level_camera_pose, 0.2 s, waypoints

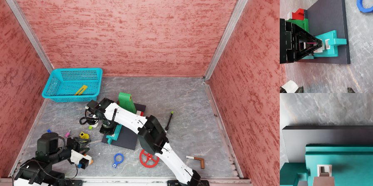R -151 814 385, 1 100 1, 23 -1 97, 18. L -244 750 286, 65 55 52, -21 80 -57, 45. Camera 882, 1 78 63, 100 -1 0
R462703346501600501523499597018 L439688321565555552479580443045

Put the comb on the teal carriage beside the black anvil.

R463706346503600499524500597014 L439688322565555552479580443045
